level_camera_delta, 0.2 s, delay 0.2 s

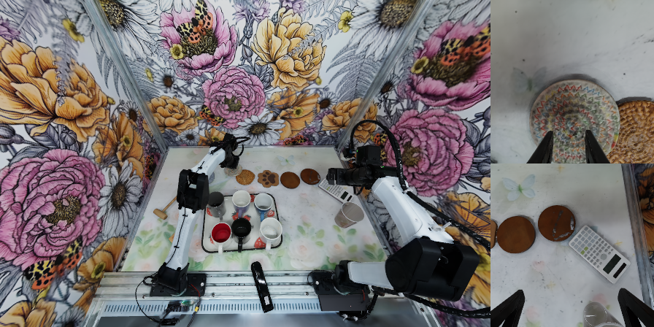R 410 598 425, 4 84 55, 100 0 -7, 93. L -75 748 617, 13 93 35, 95 -1 -31, 31. Camera 794, 0 76 65, 100 0 0

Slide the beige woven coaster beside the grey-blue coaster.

R500500500 L496497503501498500499
